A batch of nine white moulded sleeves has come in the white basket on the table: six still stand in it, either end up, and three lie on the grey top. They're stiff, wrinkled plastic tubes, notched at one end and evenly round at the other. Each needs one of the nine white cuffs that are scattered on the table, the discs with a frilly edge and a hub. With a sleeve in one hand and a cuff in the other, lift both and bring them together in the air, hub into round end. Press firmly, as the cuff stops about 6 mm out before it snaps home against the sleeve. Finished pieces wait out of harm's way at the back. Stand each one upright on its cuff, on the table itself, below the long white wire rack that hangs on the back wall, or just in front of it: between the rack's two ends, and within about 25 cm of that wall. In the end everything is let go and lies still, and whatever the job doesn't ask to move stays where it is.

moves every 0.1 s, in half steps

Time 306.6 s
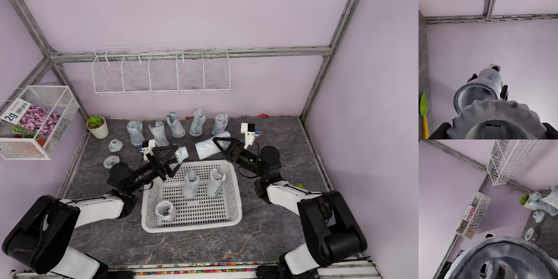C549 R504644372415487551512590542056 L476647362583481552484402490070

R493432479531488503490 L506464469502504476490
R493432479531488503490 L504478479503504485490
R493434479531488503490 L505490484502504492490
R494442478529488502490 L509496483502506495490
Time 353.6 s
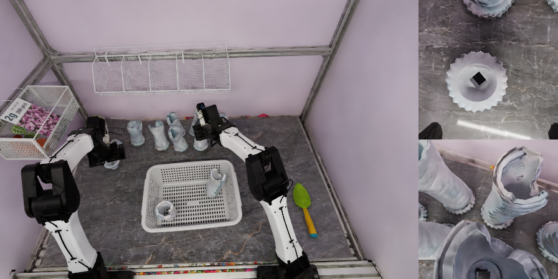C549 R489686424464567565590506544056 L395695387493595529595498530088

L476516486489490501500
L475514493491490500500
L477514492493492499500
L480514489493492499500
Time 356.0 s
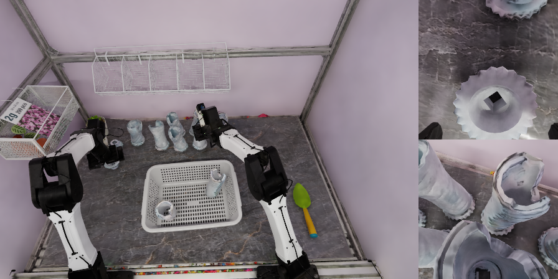C549 R488687425463564568590506544056 L390704390491597523593500536088

R506540490494500497490 L493510529509502500500
R506538490494500497490 L494510526507502501500
R504536491494500497490 L493508525507502501500
R506536490493500495490 L495510524506502499500
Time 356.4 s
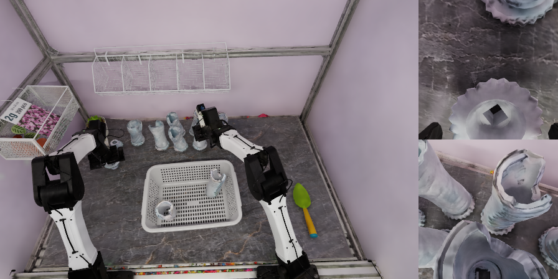C549 R488688425463563568590506544056 L389707391491597523593500536088

R506538490493500495490 L494504522506502499500
R506536490493500495490 L495502519506502499500
R506534490493500495490 L496502518506502499500
R506534490494500497527 L498500517506502499500
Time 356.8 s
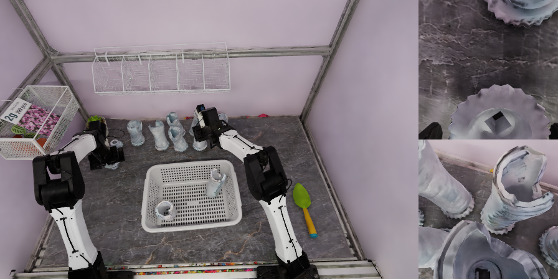C549 R488689425463564567590506544057 L388709391491597522593500536088

R506530490494500497527 L498500517
R505524493494500497524 L500498516
R503516494 L500496516506502499500
R502512495 L500496516506502499500
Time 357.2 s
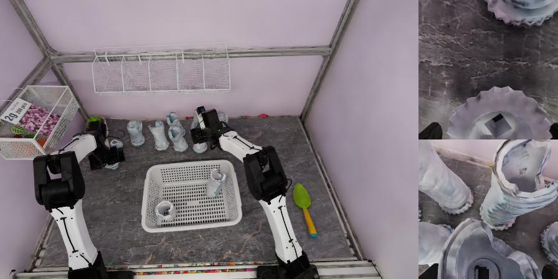C549 R489691424464565567590506543081 L388709392491597523593500536088

R502510495 L500496516506502499500
R502510496 L499496514
R502508496 L499496510
R502506496 L498498505
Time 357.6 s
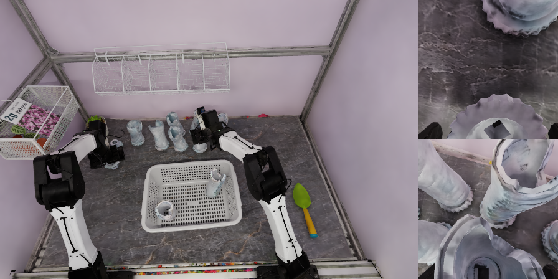C549 R489692424464566566590506543081 L388709393491596525593499537088

L501498502
hold
hold
R500496500
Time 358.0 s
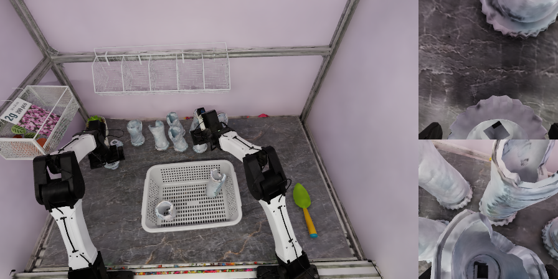C549 R489693424464567565590506543081 L388709394491596525593499536088

R500496500
R501496502
R501496502
R498496501
R498496501
R498496501
R501496502
R506486490501498502507 L503500501498500501460
R511478480500498500507 L505500504498500501460
R519462457499494498500 L504500502498500501460
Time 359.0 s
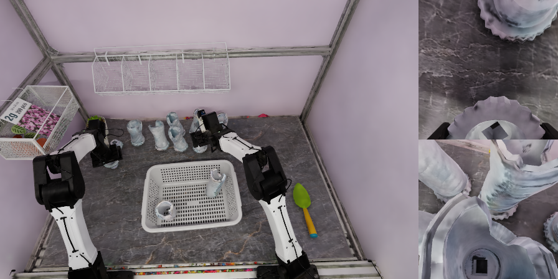C549 R490696421465570563590506543088 L388708395491596526593499536070

R525428442502490499500 L505506497497500499460
R524402441507486501500 L502508492497500499460
R521396435508472498500 L502508492497500499460
R521414428503460494500 L502508492
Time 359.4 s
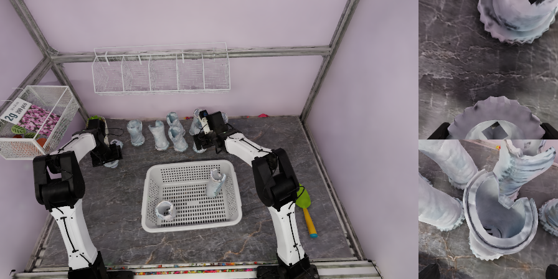C549 R494686412462570560587505550088 L388707395491596526593498536070

R518450442499466494500 L505508493
R521466435494460490500 L504508491
R519472427493454488500 L502508492
R524464413491446484500 L502508492
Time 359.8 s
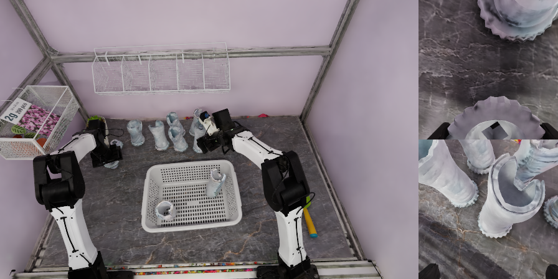C549 R497683404455574550577502564088 L388708394492596526593499536070

R527450409494442485500 L502504496
R526446407495440487500
R525450406495440487500
R524454404495440487500
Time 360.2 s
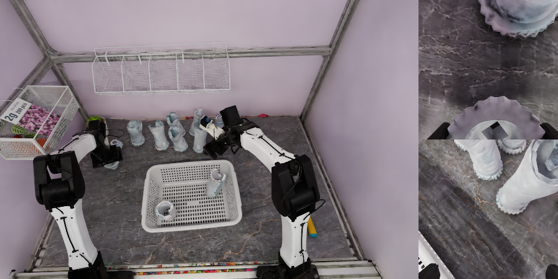C549 R501679393451580535558501581088 L388709394492596525593499536070

R524452404496440489500
R525448403497440490500
R525448403499440489500
R524456401500442491500
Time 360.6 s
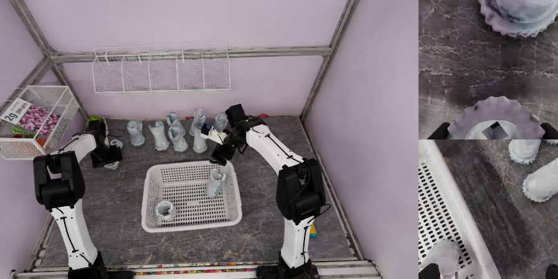C549 R505676382450584519535500594088 L388709394492596525593499536070

R523466402500444491500
R517472424500458496500
R516486431499468498500
R514498435497476499500
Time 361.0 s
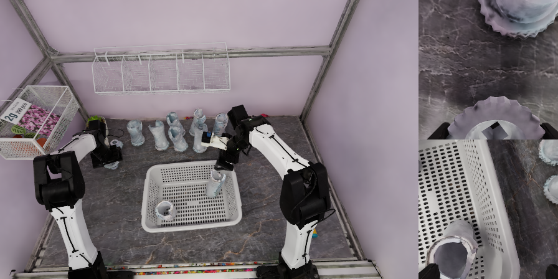C549 R507674373451586510517498599088 L388709394492596525593499536070

R514504435497480499500
R510500444498482501500
R505494456499484503500
R503492461499488503500
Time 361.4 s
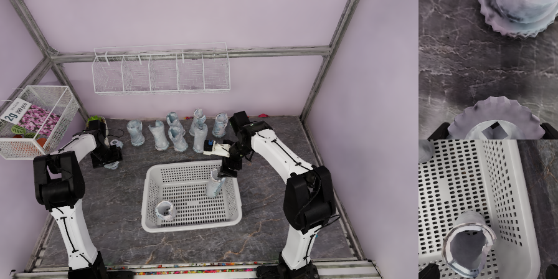C549 R509677368452588507510498599088 L388709394492596525593499536070

R503494464498492504500
R503494464496494505500
R502492467496496505500
R499492466498496504500
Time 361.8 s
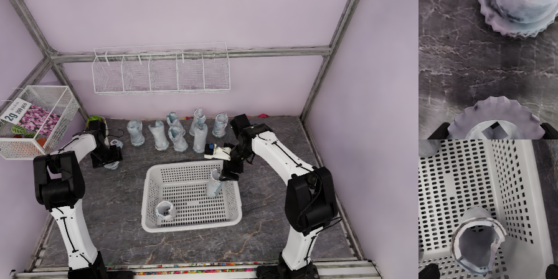C549 R511679365453588504509500600088 L388709394492596525593499536070

R499490470498496504500
R498486476498496505500
R495484480500496504500
R496484481498496505500
R495484480498496505500
R496484481498496505500
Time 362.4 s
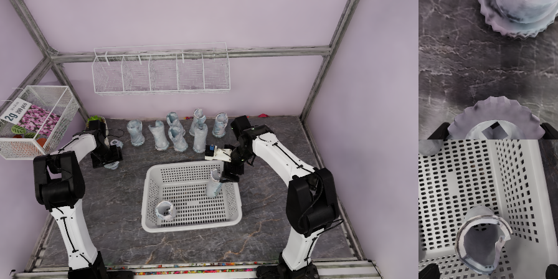C549 R511679364453588504509500600088 L388709394491596525593499536070

R496486481500496504500
R497490486
R497498490
R499502494
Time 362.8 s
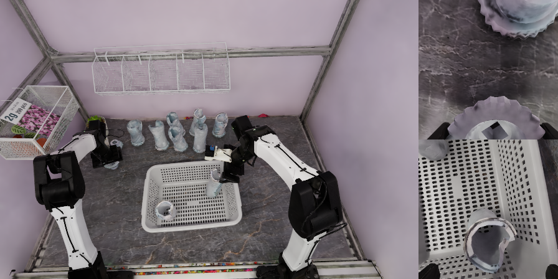C549 R510677362451587505508499600088 L388709394491596525593499536070

R501504497
R501504497
R502504499
hold
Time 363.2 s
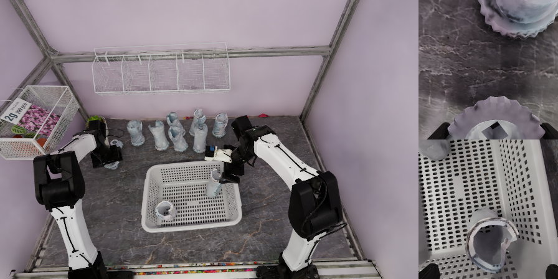C549 R510677362451587504507500600088 L388709394491596525593499536070

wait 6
R497508506503500501500
R494512513505500502500
R489528518507500505500
R485540522510500506500
R481552520507500505500
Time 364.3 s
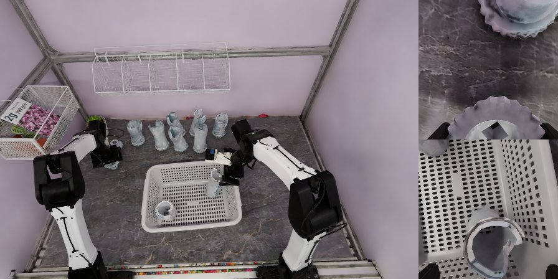C549 R510682362451587504507500600088 L388709394491596525593499536070

R479554519507500505500
R481538520507502505500
R482534517505502504500
R480528518505504504500
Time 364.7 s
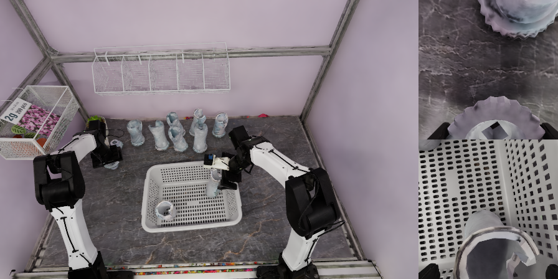C549 R508688362450587505506498600088 L388709394491596525593499536070

R481528515504504502500
R484530512
R485526511
R488522511501504502500
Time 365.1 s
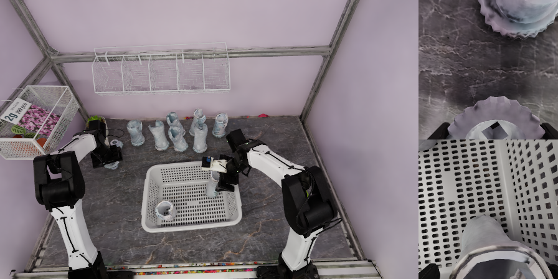C549 R506692362450586505506498600088 L388709394491596525593499536070

R490522510
R493518511
R492518507500502500500
R493520504
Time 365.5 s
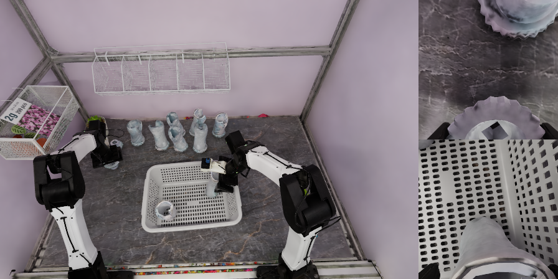C549 R506694362450586504506499600088 L388709394491596525593499536070

R493516504
R496514505497502499500
R497510506
R498508508
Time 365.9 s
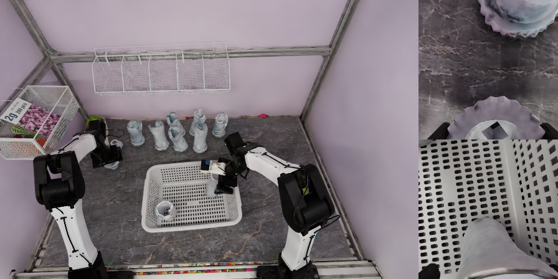C549 R506696361450587503506500600088 L388709394491596525593499536070

R496504509
R496502509
R496502509
R496502509500502500460
R496500509501502502460
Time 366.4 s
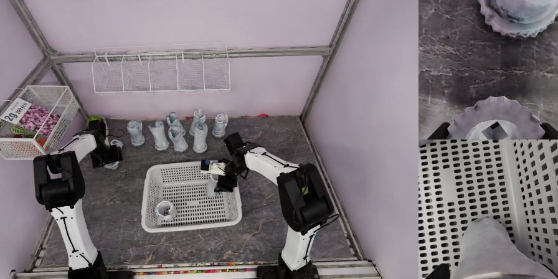C549 R506696361450587503506500600066 L388709394491596525593499536070

R496498509503502501460
R498498508503502501460
R498498508503502501460
R497498506503500501460
